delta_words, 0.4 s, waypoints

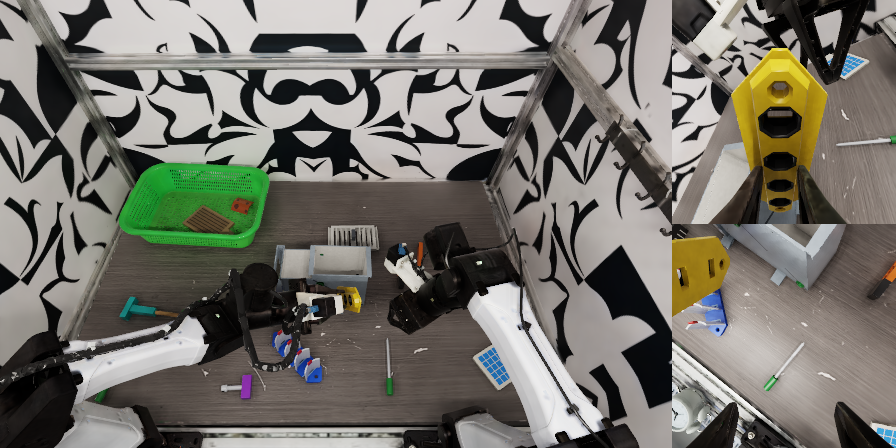R 144 687 321, -34 93 17, 80 18 57, 66. L 12 680 342, 90 31 31, 12 52 -85, 24. Camera 884, 1 79 62, 100 -1 0

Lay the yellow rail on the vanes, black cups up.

R right 15 down 1 away 6 tipaway 7 ccw 10 tipright 8 open 1 L right 3 down 49 near 1 tipnear 1 cw 2 tipleft 24 close 24
